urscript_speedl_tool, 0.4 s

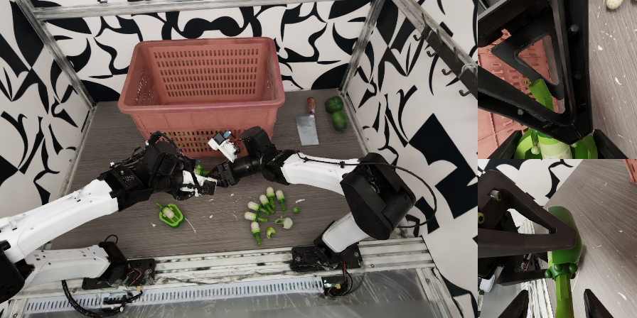R -97 666 393, -91 40 -7, 24 67 70, 51. L -140 664 406, 43 70 57, -21 69 -69, 66. Camera 841, -1 82 57, 100 2 0

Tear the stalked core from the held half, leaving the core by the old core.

speedl(in_tool([0.000, 0.000, 0.002, 0.00, 0.00, 0.00]), a=5) # right
rq_move(114) # right
speedl(in_tool([0.000, 0.000, 0.000, 0.00, 0.00, 0.00]), a=5) # left
rq_move(83) # left
